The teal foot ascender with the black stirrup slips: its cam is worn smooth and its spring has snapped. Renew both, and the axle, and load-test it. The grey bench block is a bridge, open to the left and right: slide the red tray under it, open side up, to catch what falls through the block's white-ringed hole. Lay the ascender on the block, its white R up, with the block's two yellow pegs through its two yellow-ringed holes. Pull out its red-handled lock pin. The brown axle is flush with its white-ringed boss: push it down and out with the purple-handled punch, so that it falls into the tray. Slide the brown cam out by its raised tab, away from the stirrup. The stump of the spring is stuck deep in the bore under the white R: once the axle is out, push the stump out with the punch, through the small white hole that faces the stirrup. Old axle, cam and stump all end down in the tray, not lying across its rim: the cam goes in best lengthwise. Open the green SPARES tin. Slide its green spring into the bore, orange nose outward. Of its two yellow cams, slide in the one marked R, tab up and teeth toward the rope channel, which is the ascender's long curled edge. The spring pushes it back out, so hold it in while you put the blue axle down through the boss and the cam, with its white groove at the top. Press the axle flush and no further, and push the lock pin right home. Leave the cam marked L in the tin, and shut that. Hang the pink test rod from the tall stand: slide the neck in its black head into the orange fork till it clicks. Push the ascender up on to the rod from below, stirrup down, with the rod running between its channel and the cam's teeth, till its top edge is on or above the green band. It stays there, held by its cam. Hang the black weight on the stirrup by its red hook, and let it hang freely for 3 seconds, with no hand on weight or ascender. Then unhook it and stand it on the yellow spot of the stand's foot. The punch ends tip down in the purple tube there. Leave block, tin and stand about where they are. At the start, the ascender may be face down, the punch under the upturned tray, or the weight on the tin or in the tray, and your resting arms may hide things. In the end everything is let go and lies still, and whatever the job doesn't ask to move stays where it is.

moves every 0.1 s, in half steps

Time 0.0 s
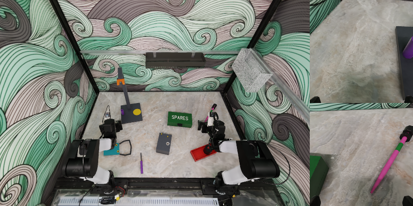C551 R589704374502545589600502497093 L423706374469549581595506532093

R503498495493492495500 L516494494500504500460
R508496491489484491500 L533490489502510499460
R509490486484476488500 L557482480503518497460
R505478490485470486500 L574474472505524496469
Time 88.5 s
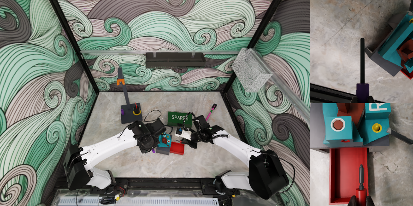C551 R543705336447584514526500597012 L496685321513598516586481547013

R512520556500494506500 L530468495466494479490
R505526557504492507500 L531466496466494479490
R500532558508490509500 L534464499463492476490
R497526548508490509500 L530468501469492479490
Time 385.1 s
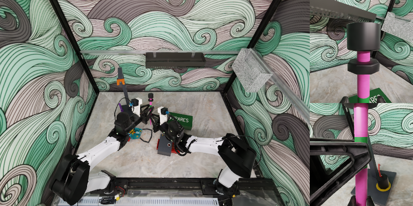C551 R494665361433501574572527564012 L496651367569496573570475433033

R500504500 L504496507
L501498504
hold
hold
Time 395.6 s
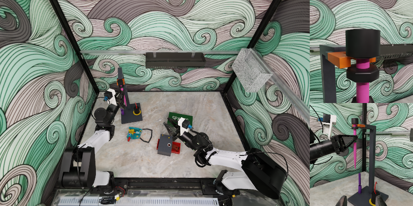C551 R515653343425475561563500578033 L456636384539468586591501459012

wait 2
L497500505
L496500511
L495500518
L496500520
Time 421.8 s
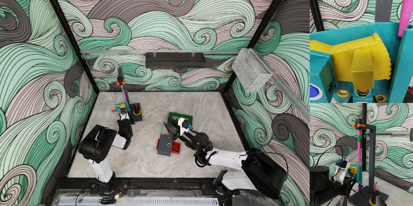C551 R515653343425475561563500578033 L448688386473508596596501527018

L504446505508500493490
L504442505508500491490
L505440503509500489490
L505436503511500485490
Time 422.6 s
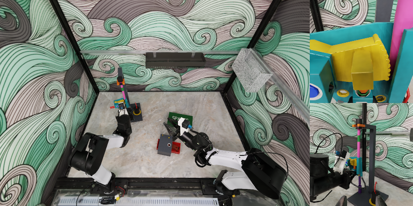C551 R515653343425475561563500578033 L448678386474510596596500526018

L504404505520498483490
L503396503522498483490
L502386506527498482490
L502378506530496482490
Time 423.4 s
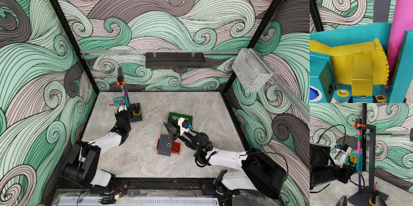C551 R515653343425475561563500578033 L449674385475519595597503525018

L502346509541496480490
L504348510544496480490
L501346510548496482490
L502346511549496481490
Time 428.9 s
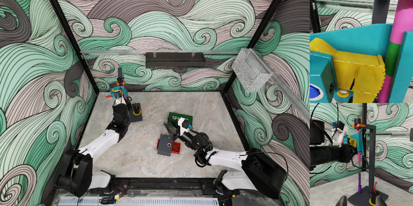C551 R515653343425475561563500578033 L450652386475504597597494525018

L492500507492498512490
L492500507492498512490
L494500508492498512490
L492500507492498512490
L494500508492498512490
L494500508492498512490
L494500508492498512490
L494500508492498512490
L494500508492498512490
L494500508492498512490
L494500508492498512490
L494500508492498512490
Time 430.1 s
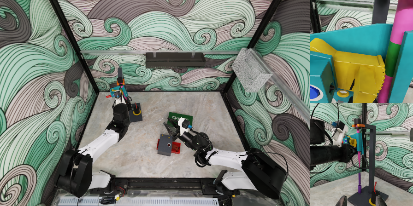C551 R515653343425475561563500578033 L450652386475505597597494525018

L494500508492498512490
L492500507491498511490
L492500507487498509490
L492500507484498509490
L492500507481498509490
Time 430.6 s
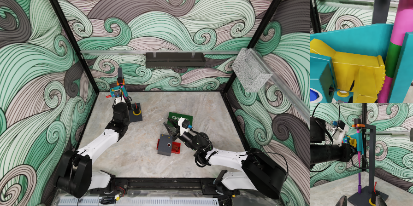C551 R515653343425475561563500578033 L450652386475508597597494525018

L492500507487498509490
L492500507489498509490
L494500505492500509490
L494500505492500509490
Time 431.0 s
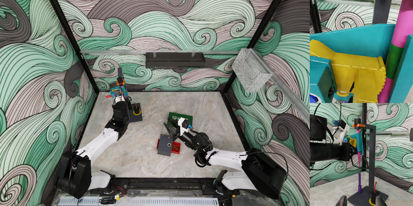C551 R515653343425475561563500578033 L450652386475511596597495526018

L494500505494500511490
L494500505494498511490
L494500505494498511490
L494498505494498511490
L494500505494498511490
L494500505494498511490
L494498505494498511490
L494500505494498511490
L494498505494498511490
L494500505494498511490
L494498505494498511490
L494500505494498511514
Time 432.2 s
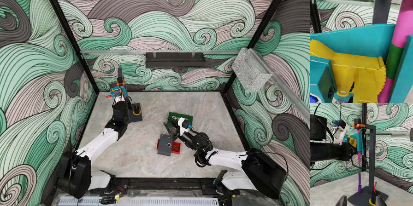C551 R515653343425475561563500578033 L449652386475511596596494526019

L494500505494498511508
L497498505495500512500
L518490505496508514500
L517492504498508513500
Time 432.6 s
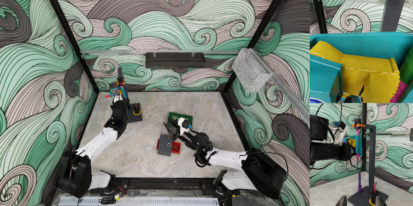C551 R515653343425475561563500578033 L447653386471513595595495530026

L515492502499508511500
L515492502501506510500
L515492502501506507500
L513492502503506503500
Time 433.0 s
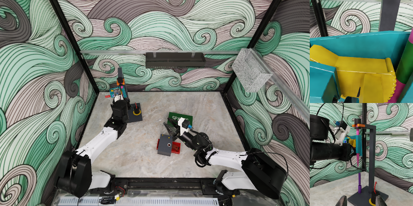C551 R515653343425475561563500578033 L447653386471514595596500529026

L508492501
L507492502
L507492502
L506492500
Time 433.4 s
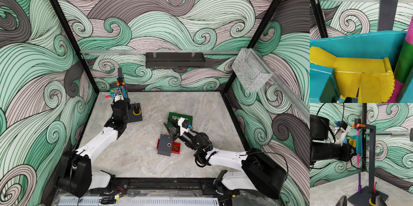C551 R515653343425475561563500578033 L447653387472514595596501528026

L506492500
L506492500
L503492500
L502496499
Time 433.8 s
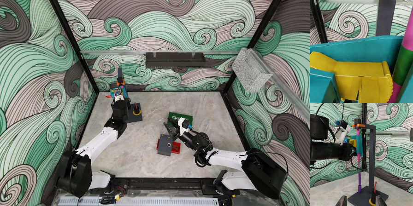C551 R515653343425475561563500578033 L448652387473512595596500527026

hold
hold
hold
hold
L505500488
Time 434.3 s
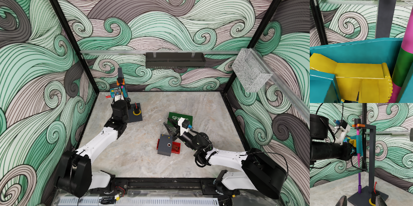C551 R515653343425475561563500578033 L448652387473512596596500527026

L511498477
L514498461
L510498451
L508498437
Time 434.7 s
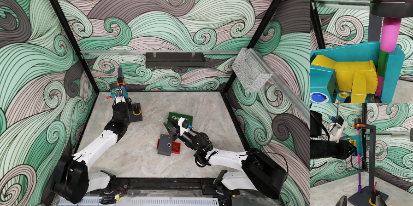C551 R515653343425475561563500578033 L451648382476509597597497524026

L508504427491496502500
L510486441488498505491
L507464459488498508491
L507440481488500508485
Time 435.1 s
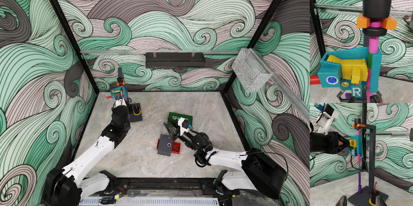C551 R515653343425475561563500578033 L455641374478508597597496522014

L509420489491502508487
L506418495492502507491
L504430502489504509500
L501468513486502512500
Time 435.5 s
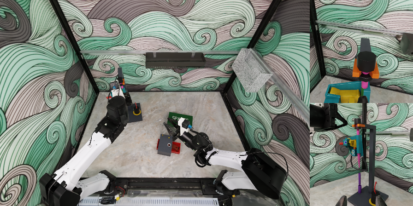C551 R515653343425475561563500578033 L456622373480503598598492521000

L501502523483502514500
L500528527481502514500
L498530528482502513500
L496516522488500511500
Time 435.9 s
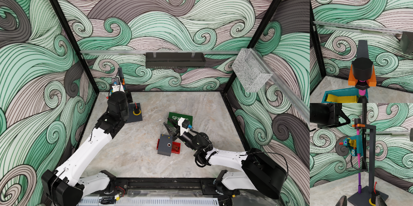C551 R515653343425475561563500578033 L457622376480507598598496520000

L498508515491502508500
L496506517491502508500
L495506518491500508500
L495510518491500508500
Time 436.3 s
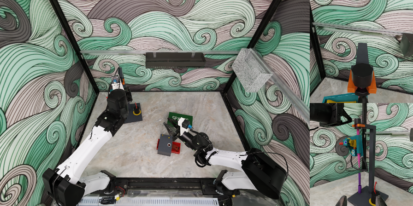C551 R515653343425475561563500578033 L456621378480506598598496520000

L498514513491500508500
L497516508491500508500
L497514508491500508500
L497514508491500508500
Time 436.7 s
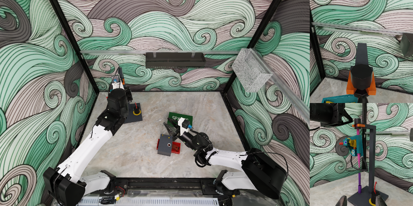C551 R515653343425475561563500578033 L456621378481507598598496520000

L495514507491500508500
L497512505492500507500
L498508501495500504500
hold
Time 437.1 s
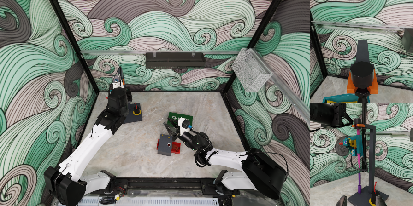C551 R515653343425475561563500578033 L456623379480510598598500520000

hold
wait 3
L500498506
L498498510
L496498517
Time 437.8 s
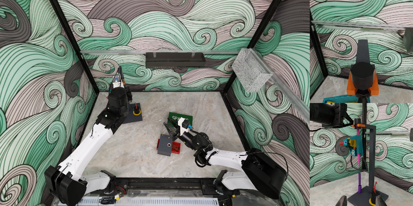C551 R515653343425475561563500578033 L456623380480510597598500520000

L497498518500502500500
L498496515
L501494513
L502494511
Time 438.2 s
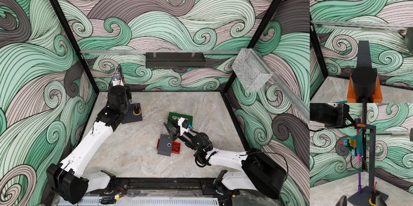C551 R515653343425475561563500578033 L455623382480511597598501520000

L502494511
L501496513
L500496516
L500496516
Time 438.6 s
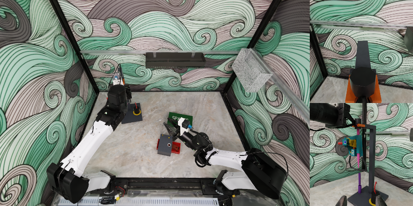C551 R515653343425475561563500578033 L455623383481512597598501519000

L499496514
L499496508
L498492504
L500492503
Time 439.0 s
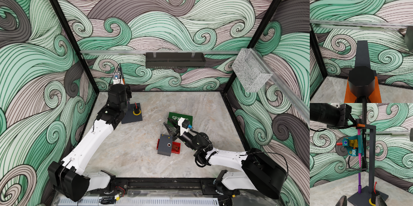C551 R515653343425475561563500578033 L455623384481512597598502519000

L500492503
L500492503
L500492503
L500492503
L498494501
L498494501
L498494501
L498496501
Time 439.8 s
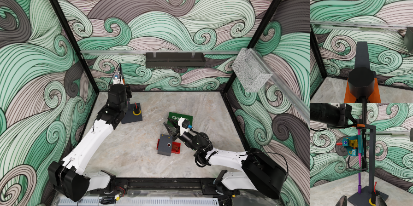C551 R515653343425475561563500578033 L455623384481511598598501519000

L498496501
L498496501
L498496501
hold
L504496489
L507496475
L513494451
L513494430
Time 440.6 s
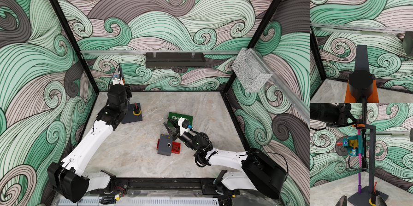C551 R515653343425475561563500578033 L456621382482508598598499519000

L520526419496498501523
L519558422490494501523
L514572446486492502515
L514588477484490503500
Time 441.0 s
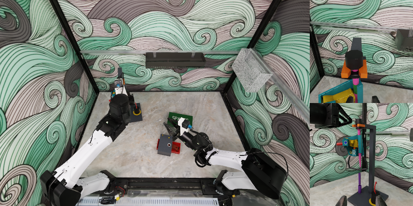C551 R515653343425475561563500578033 L460624373482507598598498518022

L513592497487488501500
L521604506489488502500
L521588506489490502500
L521586506489490502500
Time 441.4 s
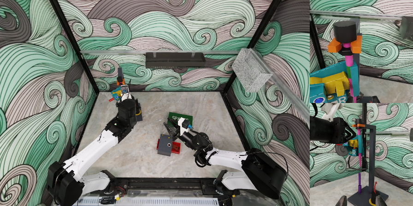C551 R515653343425475561563500578033 L463635375478509597597498522022

L520584504492490499500
L521598506492490499500
L517588501490492504500
L517588501490492504500
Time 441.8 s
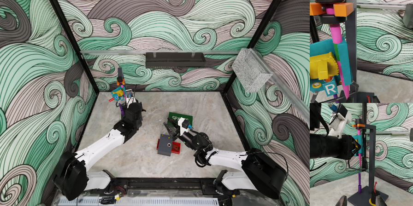C551 R515653343425475561563500578033 L466646378474510596597498526022

L517586498493492501500
L521602500491490502500
L516588497490492504500
L514586495490492504500
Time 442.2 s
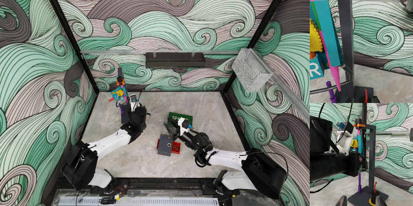C551 R515653343425475561563500578033 L469657380471511595596497529022

L510584494493492501500
L514604495491490502500
L511592491490492506500
L509590489490492506500
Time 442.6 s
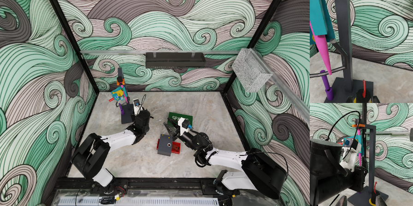C551 R515653343425475561563500578033 L471669382468511594595497532022

L508586488493492504500
L511602491493490504500
L508590488490492506500
L505586493491492505500
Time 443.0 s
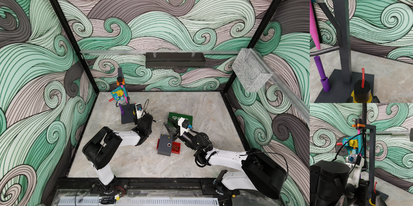C551 R515653343425475561563500578033 L473680384466512593594497535022

L503574497493492504500
L503582500492492507500
L502574499491492508500
L497552505492492507500
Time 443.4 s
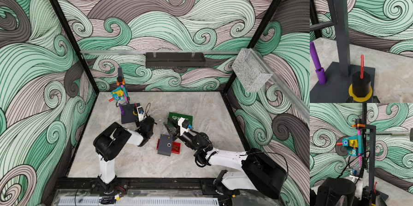C551 R515653343425475561563500578033 L473691385464512592593497537022

L495534510494494505500
L496526514494496505500
L495528512492496507500
L495532510488498508500
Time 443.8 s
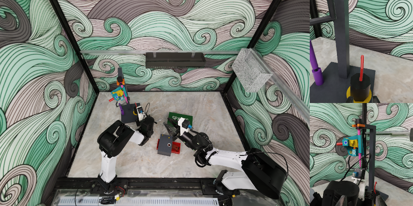C551 R515653343425475561563500578033 L473692388462510592592494539022

L500530506487500509500
L501528507487500509500
L501528507487500509500
L499530508485502510500
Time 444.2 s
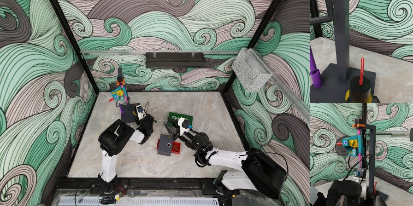C551 R515653343425475561563500578033 L472692390461510591591493540022

L500530503485502510500
L504530499486502512500
L507528496486502512500
L509528495484502512500
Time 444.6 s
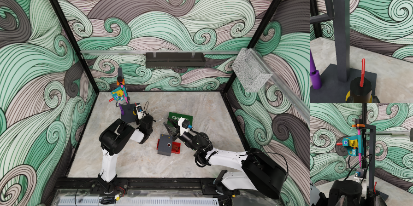C551 R515653343425475561563500578033 L471693391460509591591493540022

L508526493485502510500
L508526493485502510500
L505528493484502512500
L502526493485502510500
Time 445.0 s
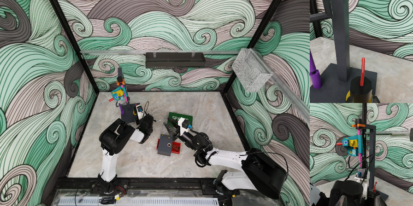C551 R515653343425475561563500578033 L471694391460511591591495540022

L500522494487502509500
L502516496490502506500
L502510496495502504500
L503504497
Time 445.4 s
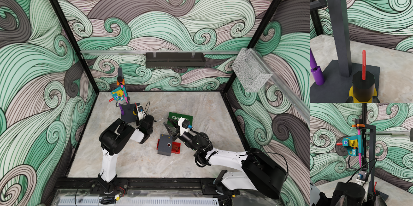C551 R515653343425475561563500578033 L471696391460514591592500540022

L502498499
hold
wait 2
L496502511500498500500
L491504526
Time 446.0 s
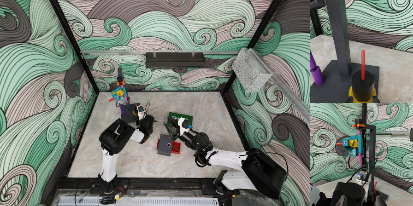C551 R515653343425475561563500578033 L471696391461514591592501539022

L486506542
L483506550501498502500
L477504544
L480502538
